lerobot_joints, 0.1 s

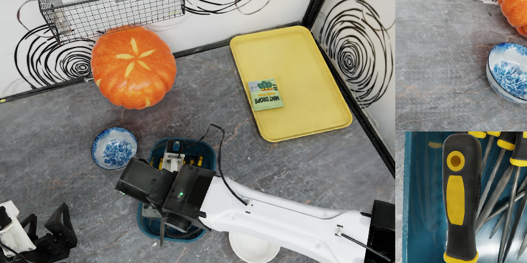R joints 49 113 91 -50 6 69, 303 22 112, 27 17 -95, -32 -91 -25, 6. L joints -8 63 23 13 2 -15, 339 249 150, 88 -17 -45, -6 -97 25, 66. Camera 148 -3 754, 41 -13 -90, -31 -95 0
{"right_j1.pos": 49.2, "right_j2.pos": 112.8, "right_j3.pos": 90.7, "right_j4.pos": -50.1, "right_j5.pos": 5.7, "right_j6.pos": 68.9, "right_grip.pos": 7, "left_j1.pos": -8.0, "left_j2.pos": 62.6, "left_j3.pos": 22.6, "left_j4.pos": 12.9, "left_j5.pos": 2.4, "left_j6.pos": -15.4, "left_grip.pos": 75}

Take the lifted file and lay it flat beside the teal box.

{"right_j1.pos": 50.2, "right_j2.pos": 104.0, "right_j3.pos": 77.5, "right_j4.pos": -30.4, "right_j5.pos": -4.2, "right_j6.pos": 64.2, "right_grip.pos": 0, "left_j1.pos": -10.6, "left_j2.pos": 60.9, "left_j3.pos": 30.1, "left_j4.pos": -7.4, "left_j5.pos": 9.2, "left_j6.pos": -22.6, "left_grip.pos": 63}
